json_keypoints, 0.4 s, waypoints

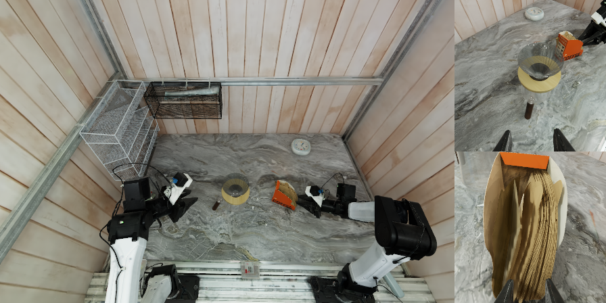R 328 -217 53, 40 83 -39, 90 -43 3, 28. L 235 220 276, 57 -64 -52, -74 -67 1, 37. Camera -65 73 892, 62 4 -78, 2 -100 -3
{"right": {"points": [279.6, -316.2, 99.3, 306.4, -206.4, 52.2, 349.8, -227.0, 53.5]}, "left": {"points": [167.3, 296.8, 339.2, 213.8, 201.2, 276.6, 256.4, 239.4, 276.1]}}

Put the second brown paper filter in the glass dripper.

{"right": {"points": [284.4, -307.5, 89.4, 307.0, -197.2, 41.7, 350.2, -216.2, 41.6]}, "left": {"points": [167.4, 296.8, 339.3, 213.4, 200.8, 276.7, 256.7, 239.6, 276.2]}}
